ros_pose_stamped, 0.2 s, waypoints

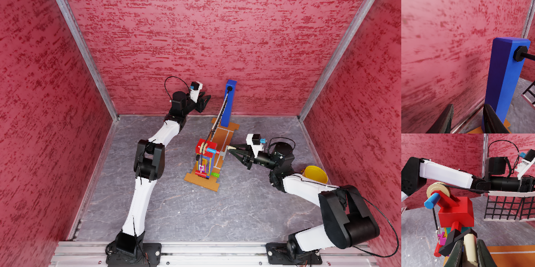R 331 -77 241, 38 92 -1, 92 -38 -1, 15. L 662 27 245, 70 -72 1, -72 -70 1, 35. Camera -127 61 893, 64 -1 -77, 0 -100 1
right_pose: {position: {x: 0.3313, y: -0.0772, z: 0.2410}, orientation: {x: -0.593, y: -0.390, z: -0.583, w: 0.395}}
right_gripper: {position: 0.0145}
left_pose: {position: {x: 0.6621, y: 0.0274, z: 0.2455}, orientation: {x: 0.650, y: -0.272, z: 0.653, w: 0.277}}
left_gripper: {position: 0.0351}

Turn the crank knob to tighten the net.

right_pose: {position: {x: 0.3255, y: -0.0755, z: 0.2448}, orientation: {x: -0.589, y: -0.395, z: -0.585, w: 0.393}}
right_gripper: {position: 0.0000}
left_gripper: {position: 0.0355}
